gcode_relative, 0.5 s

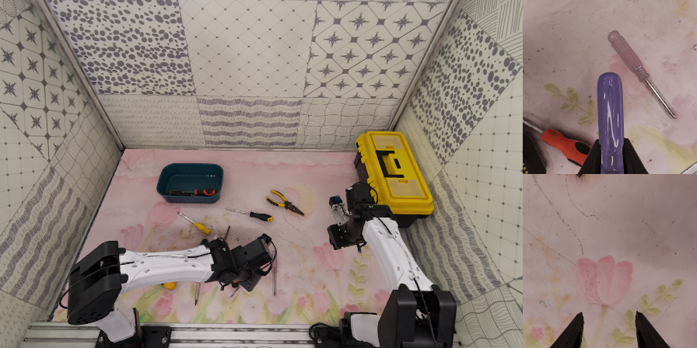R 257 -295 113, 22 6 -97, 26 -97 0, 50. L 168 -20 71, 28 -23 -93, -63 -78 1, 20. Camera -119 -42 902, 63 -1 -78, 0 -100 1

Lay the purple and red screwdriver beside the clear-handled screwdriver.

T2 G91 G1 X31.5 Y-20.7 Z-22.6 A-2.2 B-1.1 C27.2 S3.7
